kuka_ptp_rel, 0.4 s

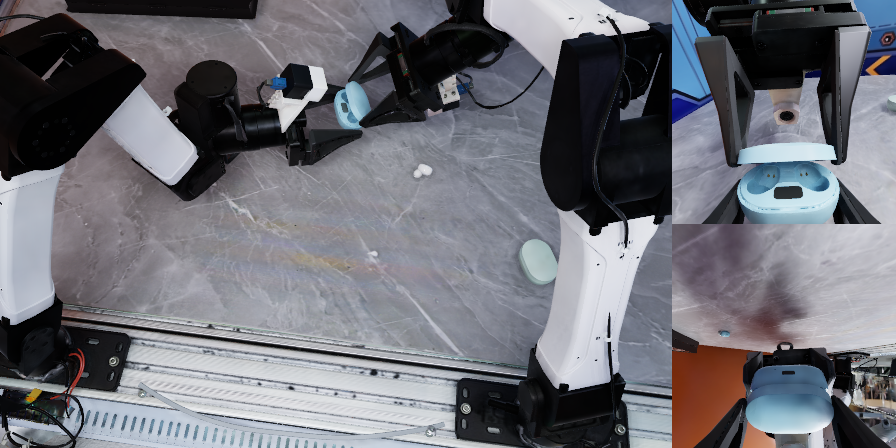R joints 18 122 97 -63 -51 88, 356 -51 112, -20 75 -63, -94 -33 -10, 59. L joints -31 123 44 74 38 11, 351 -28 81, 35 -93 -7, -93 -34 -14, 58. Camera -99 -70 701, 42 5 -91, 13 -99 0

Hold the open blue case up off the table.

R: PTP_REL {A1 -0.11, A2 0.29, A3 0.33, A4 -0.38, A5 -0.22, A6 -0.60}
R: GRIP(76.5)
L: PTP_REL {A1 -0.05, A2 -0.07, A3 -0.13, A4 -0.48, A5 0.04, A6 -0.11}
L: GRIP(45.7)
